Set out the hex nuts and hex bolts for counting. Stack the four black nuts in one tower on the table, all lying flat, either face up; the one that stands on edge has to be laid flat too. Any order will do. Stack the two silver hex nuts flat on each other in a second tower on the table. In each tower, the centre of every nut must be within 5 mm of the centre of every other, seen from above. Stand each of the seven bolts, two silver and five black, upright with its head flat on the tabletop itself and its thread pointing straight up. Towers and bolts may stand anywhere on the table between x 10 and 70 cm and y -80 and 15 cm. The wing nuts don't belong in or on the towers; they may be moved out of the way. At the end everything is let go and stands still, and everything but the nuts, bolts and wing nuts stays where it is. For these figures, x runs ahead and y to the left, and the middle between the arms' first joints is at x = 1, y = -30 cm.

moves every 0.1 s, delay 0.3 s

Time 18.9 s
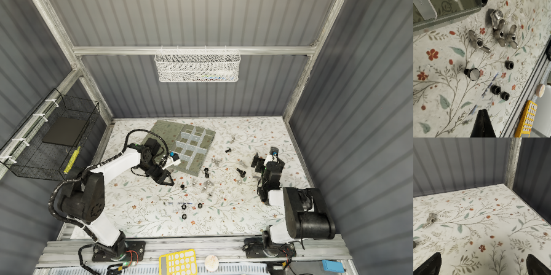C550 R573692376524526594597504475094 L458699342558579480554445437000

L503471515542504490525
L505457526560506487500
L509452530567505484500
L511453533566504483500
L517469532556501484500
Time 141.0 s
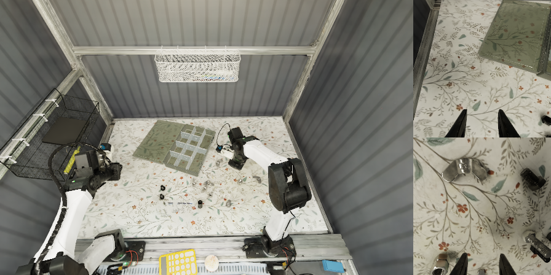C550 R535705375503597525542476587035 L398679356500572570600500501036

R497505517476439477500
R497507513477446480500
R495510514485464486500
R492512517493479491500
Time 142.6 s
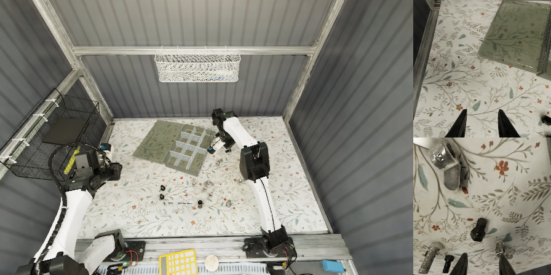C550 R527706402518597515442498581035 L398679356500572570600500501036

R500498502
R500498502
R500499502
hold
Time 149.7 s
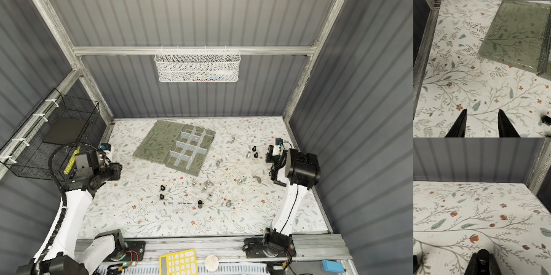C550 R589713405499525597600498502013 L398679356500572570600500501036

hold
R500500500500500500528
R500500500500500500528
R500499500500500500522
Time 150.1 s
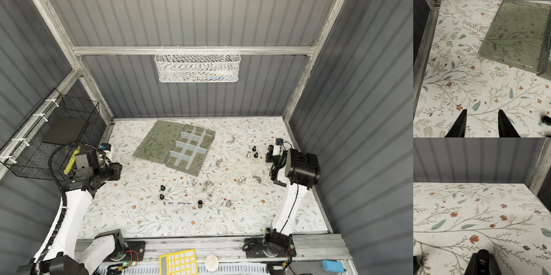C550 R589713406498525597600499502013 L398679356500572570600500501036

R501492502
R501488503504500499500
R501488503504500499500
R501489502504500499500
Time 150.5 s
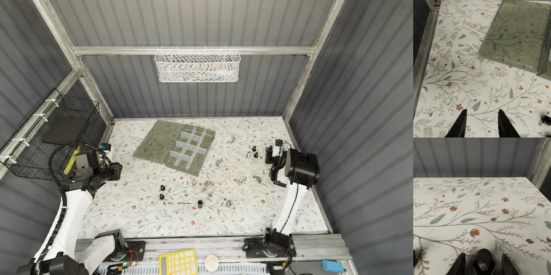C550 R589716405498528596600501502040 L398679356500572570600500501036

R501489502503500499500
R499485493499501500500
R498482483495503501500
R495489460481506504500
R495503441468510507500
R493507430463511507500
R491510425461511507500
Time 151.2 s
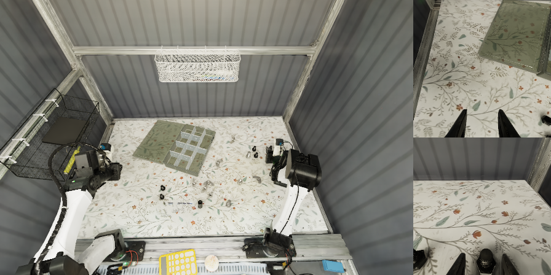C550 R588711402498529596600501502040 L398679356500572570600500501036

R490508423462510506500
R489506423463509505500
R488503422465508504500
R488499423466508503500
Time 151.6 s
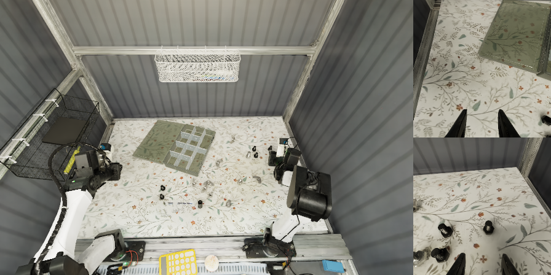C550 R586700387504548588600505493040 L398679356500572570600500501036

R490490431469507502500
R492483437473507501500
R496477462486505498500
R499472483497503496500
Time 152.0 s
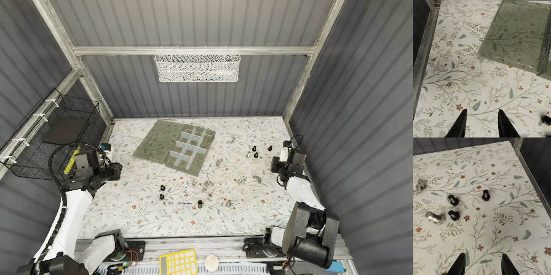C550 R584692368510566574599504484040 L398679356500572570600500501036

R499485494499501497500
R500494497
R499502496497500499500
R498503496496500499500
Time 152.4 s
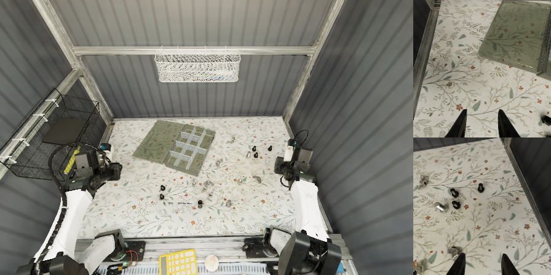C550 R583680359515570570598501479040 L398679356500572570600500501036

R499503496497500499500
R499503496497500499500
R499502497
R499500498
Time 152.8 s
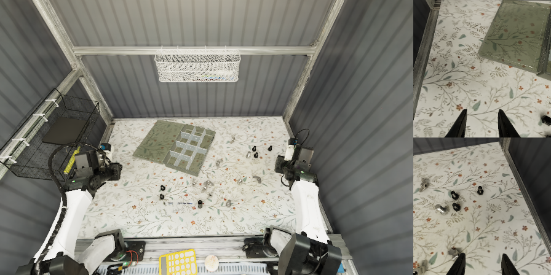C550 R584679359515570570598500479040 L398679356500572570600500501036

hold
hold
hold
hold
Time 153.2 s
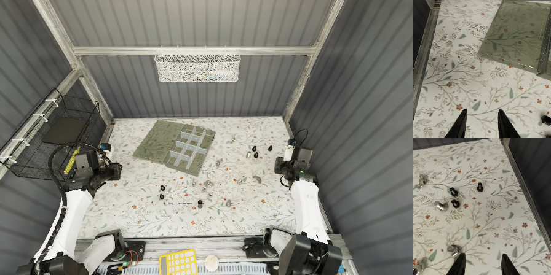C550 R583680358515571568598500479040 L398679356500572570600500501036

hold
hold
hold
hold
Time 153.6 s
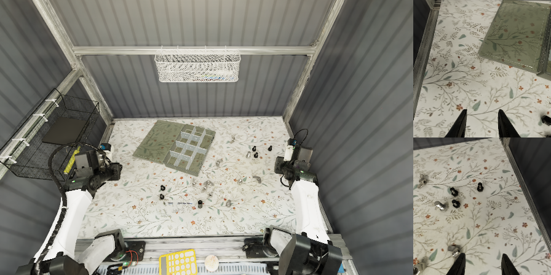C550 R583680358515571568598500479040 L398679356500572570600500501036

hold
hold
hold
hold
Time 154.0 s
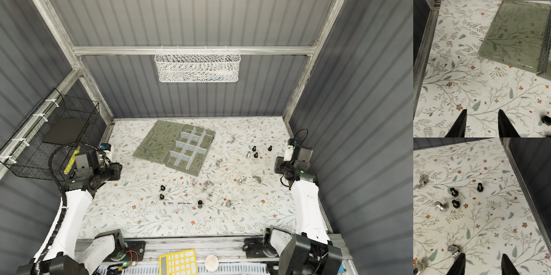C550 R583679358515571568598500479040 L398679356500572570600500501036

hold
hold
hold
hold
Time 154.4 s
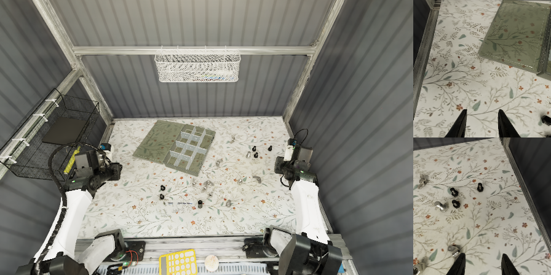C550 R583679358515571568598499479040 L398679356500572570600500501036

done
